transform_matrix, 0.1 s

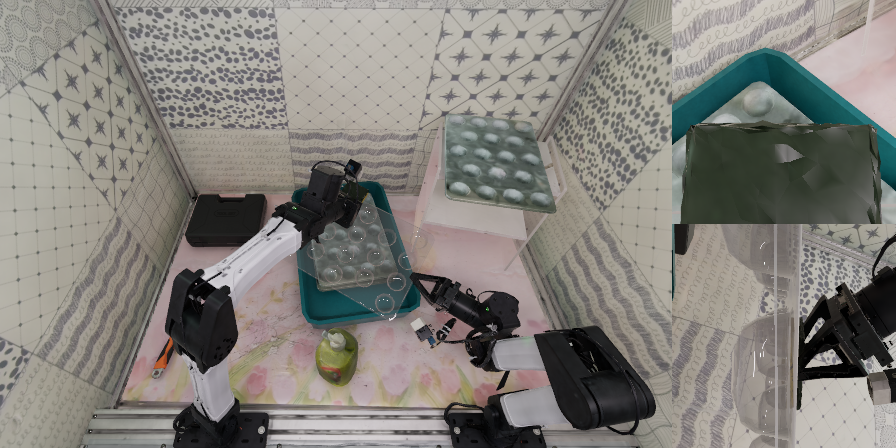R 281 -136 198, 56 82 9, -34 13 93, 4. L 468 22 266, 75 -41 -53, -54 -83 -12, 51. Camera -119 55 884, 64 0 -77, 0 -100 0
right matrix: -0.755 -0.342 0.559 0.281 0.553 0.127 0.824 -0.136 -0.352 0.931 0.093 0.198; gripper: 0.004
left matrix: 0.393 -0.538 0.746 0.468 -0.373 -0.835 -0.405 0.022 0.840 -0.119 -0.529 0.266; gripper: 0.051

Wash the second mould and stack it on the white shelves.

right matrix: -0.723 -0.421 0.547 0.278 0.555 0.117 0.824 -0.136 -0.411 0.899 0.149 0.214; gripper: 0.000
left matrix: 0.366 -0.507 0.780 0.496 -0.363 -0.850 -0.382 0.066 0.857 -0.144 -0.495 0.290; gripper: 0.047
